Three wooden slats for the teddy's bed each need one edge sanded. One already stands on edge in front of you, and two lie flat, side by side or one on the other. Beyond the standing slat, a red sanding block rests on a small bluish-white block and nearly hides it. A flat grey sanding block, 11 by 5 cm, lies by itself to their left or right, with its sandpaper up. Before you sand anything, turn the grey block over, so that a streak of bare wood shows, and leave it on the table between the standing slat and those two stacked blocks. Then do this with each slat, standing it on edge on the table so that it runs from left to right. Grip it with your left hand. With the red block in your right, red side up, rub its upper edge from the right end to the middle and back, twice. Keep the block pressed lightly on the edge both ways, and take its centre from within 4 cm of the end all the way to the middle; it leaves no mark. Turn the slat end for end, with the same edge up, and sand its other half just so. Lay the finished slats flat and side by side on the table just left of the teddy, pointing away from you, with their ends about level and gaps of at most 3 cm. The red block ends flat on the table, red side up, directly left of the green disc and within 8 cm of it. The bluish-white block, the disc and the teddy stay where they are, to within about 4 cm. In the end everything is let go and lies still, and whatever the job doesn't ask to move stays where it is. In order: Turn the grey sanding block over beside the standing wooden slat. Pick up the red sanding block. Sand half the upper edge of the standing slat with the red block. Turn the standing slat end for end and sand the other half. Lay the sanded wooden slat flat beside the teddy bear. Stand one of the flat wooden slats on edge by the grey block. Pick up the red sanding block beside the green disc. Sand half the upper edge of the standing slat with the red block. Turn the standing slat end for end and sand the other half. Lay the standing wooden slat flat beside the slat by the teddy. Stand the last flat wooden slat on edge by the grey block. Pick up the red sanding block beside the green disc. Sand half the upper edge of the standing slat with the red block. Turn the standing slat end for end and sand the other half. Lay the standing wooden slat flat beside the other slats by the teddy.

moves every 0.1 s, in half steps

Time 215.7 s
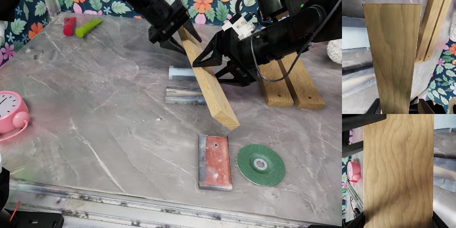C547 R518578354430565529571570512062 L514577378571570503570429513043

R497492507 L498506500
R495490509505500505490 L498506502
R495490509505500505490 L498506502
R493490509505500505490 L482500488497500505516
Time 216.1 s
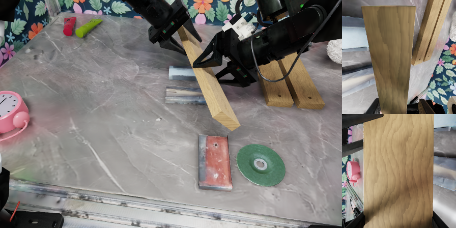C547 R518578354430566529571570512062 L514577378571570503570429513044

R493490507505500503490 L468492476493500507516
R501500504502502500490 L435472469500498514509
R508510501497504494490 L404456463507496519500
R528518514493508483490 L380456463525498535534
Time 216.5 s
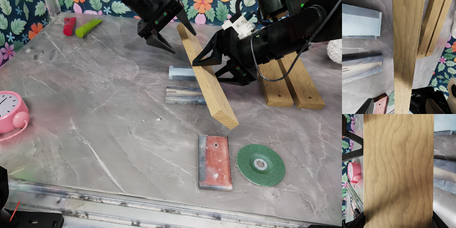C547 R518578355430565530571570513062 L506570374568573505572432512068

R546526526494512473490 L368468464539504547533
R568528555494514458490 L369494460549510562517
R586530577499516448490 L367516460553514573500
R598530589499518439490 L367526458554514579500
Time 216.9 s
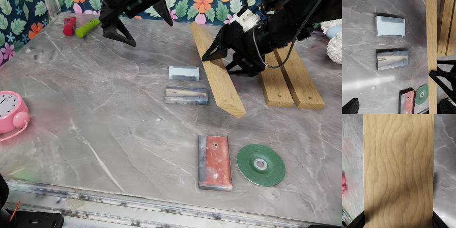C547 R526579365444575536581558507062 L488564367550584523587450494092

R605534586499516434490 L367524460556514581500
R611538581496516430490 L379522459553516575500
R612540579494516428490 L393516459550520568500
R610538579494516430490 L422514475540516553500
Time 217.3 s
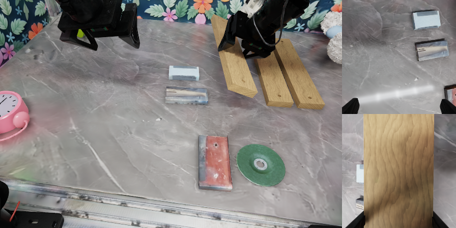C547 R539582382470586542595533500062 L471565356526588541596483477092

R605532582497516434490 L442512488530514540500
R589536574498514444490 L466512505518508528500
R576542564499512454490 L479514511511504519500
R558562536495510464490 L490512514508500513500
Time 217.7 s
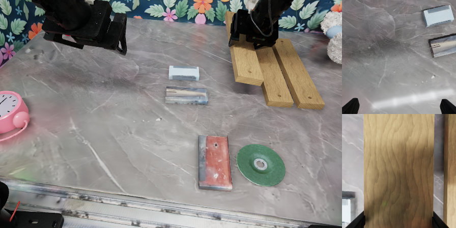C547 R549587396492588546599512495062 L466564355518586547596495471092

R542576514492506473490 L491514509505500509500
R530578500491504479490 L493514509503500510500
R523576493494502485490 L493512507503498508500
R522568487494504485490 L495510507503498506500
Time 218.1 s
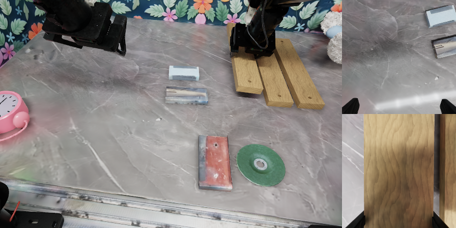C547 R552596397497590544600507494062 L465565356516586549596499471092

R520560485492504487490 L497508505
R519546489494504487490 L498506502
R519534491494504489490
R519528489494504489490
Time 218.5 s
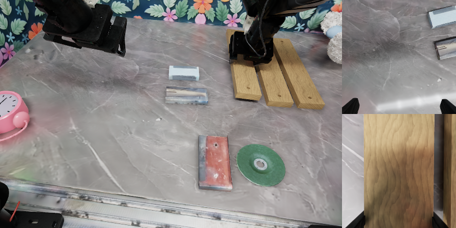C547 R552600397497590544600506494062 L465565356515585550596500471092

R519526489492504489490 L500504500
R518528487492504487490 L500504500
R520528485492504487490 L500504500
R520526485492504487490
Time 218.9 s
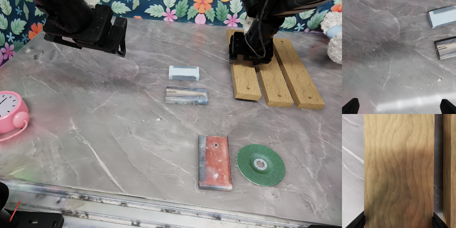C547 R553601397499590544600505493062 L465566356515585550596500471092

R516522486492502489490
R512516488493502493490
R508510489493500495490
R505506489
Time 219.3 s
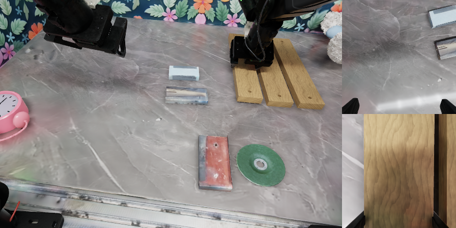C547 R554603396502591542600501492062 L465566356515586550596500471092

R501502494
hold
hold
hold
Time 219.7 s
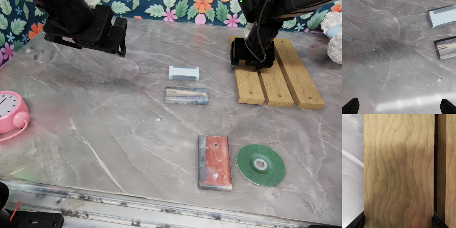C547 R555604395503591540600500492062 L465566356515586550596500471092

R498498502
R498498502
R498498502
hold
R498498502
R498498502
R498498502
R498498502
R498498502
R498498502
R498498502
hold
R498500502
R499504504502500502490
R498508502
R498510502
R498510500502500502514
R498510500500500500511
R500508498500500500510
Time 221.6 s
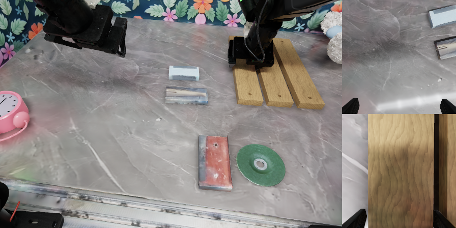C547 R554604397502590543600501492072 L465566356515586550596500471092

R501512490
R504516485494500499500
R504518483494500499500
R507512475490500497500
R507508467487500496500
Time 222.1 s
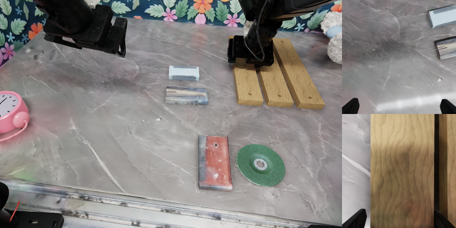C547 R554603397502590543600501492072 L465566356515586550596500471092

R509482462487502496500
R507458463487502496500
R504424459493502497500
R500392460
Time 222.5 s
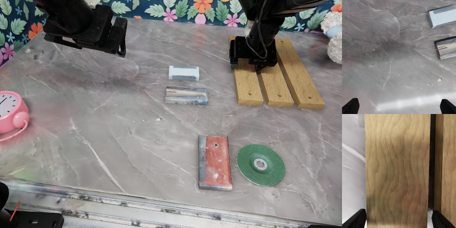C547 R555602393504593538600499493072 L465566356515586550596500471092

R501380433502502500521
R501384411502502500521
R506402374496504499512
R508422347491504495500
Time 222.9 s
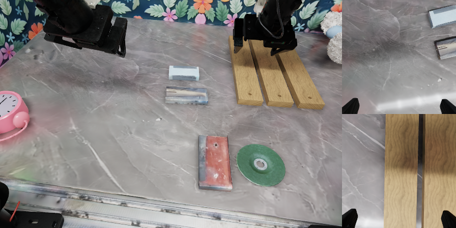C547 R554582381502591542600500494092 L465566356515586550596500471092

R511432337489506495500
R511434339489506495500
R510434357493506497500
R508440372496508499500
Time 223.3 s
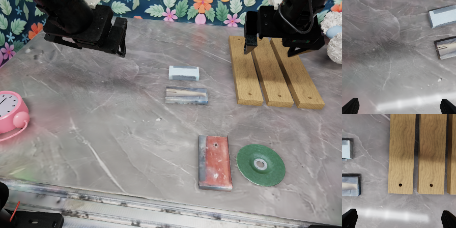C547 R552570362501591542600501496092 L465566356515586550596500471092

R510460402496508499500
R512478426494508499500
R518496453493508497500
R518508467493508495500
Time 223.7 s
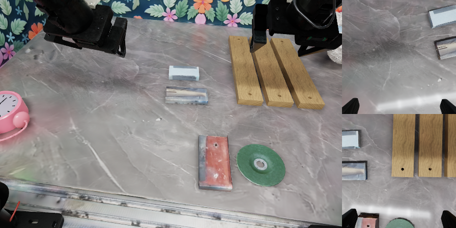C547 R551563351500590543600503495092 L465566356515586550596500471092

R515510476493506495500
R513506480495506497500
R512504482495504497500
R512504484495504497500
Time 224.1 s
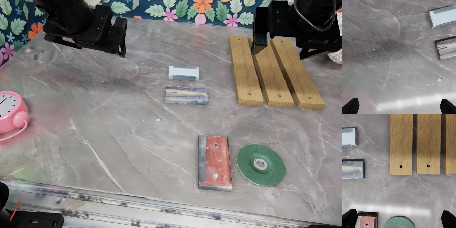C547 R552564350501591542600502493092 L465566356515586550596500471092

R510502486
R508502489
R505500493
hold
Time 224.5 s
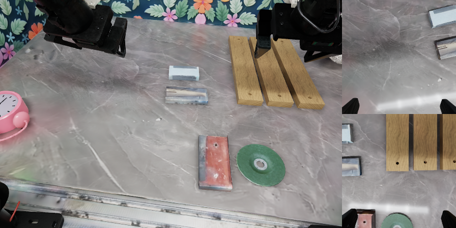C547 R553564348503591541600501492092 L465566356515586550596500471092

hold
hold
hold
hold
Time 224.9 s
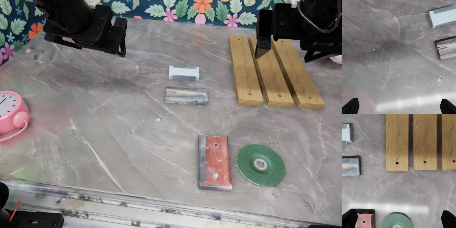C547 R553564348503591541600500492092 L465566356515586550596500471092

hold
hold
hold
hold
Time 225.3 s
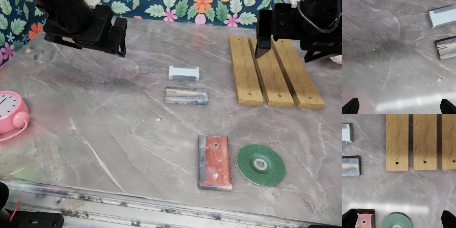C547 R553564348503591541600500492092 L465566356515586550596500471092

hold
hold
hold
hold
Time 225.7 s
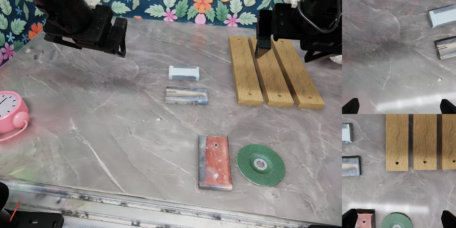C547 R553564348503591541600500492092 L465566356515586550596500471092

done
